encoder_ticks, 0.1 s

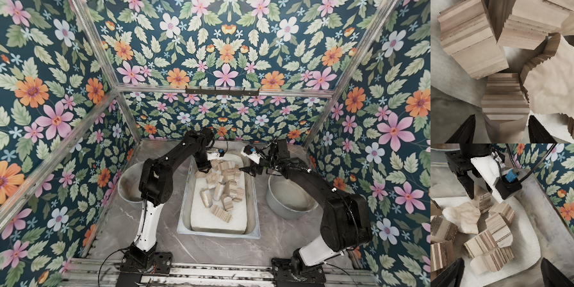R joints 15 91 69 -18 -39 -46, 390 -95 214, 39 75 -53, 92 -31 24, 79. L joints -24 124 114 -70 5 43, 412 101 124, 10 -13 -99, -93 -36 -5, 54. Camera -118 34 865, 69 2 -72, 4 -100 1
2215,3088,2830,1841,1607,1527,79,1773,3464,3341,1253,2101,2537,54

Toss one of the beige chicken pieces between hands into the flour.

2215,3088,2830,1841,1607,1527,80,1771,3468,3312,1289,2112,2536,54
